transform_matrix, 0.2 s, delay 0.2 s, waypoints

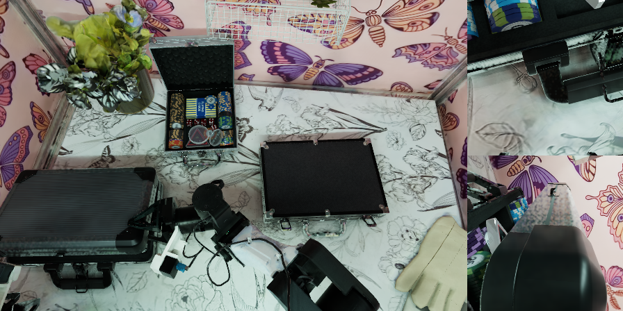R 251 207 125, -22 97 -7, 26 13 96, 47. L 85 416 92, 47 -6 -88, -13 -99 0, 45. Camera 141 -17 775, 42 5 -91, 10 -100 -1
right matrix: -0.938 0.265 -0.224 0.251 -0.195 0.133 0.972 0.207 0.287 0.955 -0.073 0.125; gripper: 0.047
left matrix: 0.874 -0.135 0.467 0.085 -0.121 -0.991 -0.060 0.416 0.470 -0.004 -0.882 0.092; gripper: 0.045

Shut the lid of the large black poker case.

right matrix: -0.952 0.260 -0.163 0.239 -0.138 0.111 0.984 0.217 0.274 0.959 -0.069 0.126; gripper: 0.036
left matrix: 0.877 -0.131 0.463 0.085 -0.117 -0.991 -0.060 0.416 0.467 -0.001 -0.884 0.092; gripper: 0.044
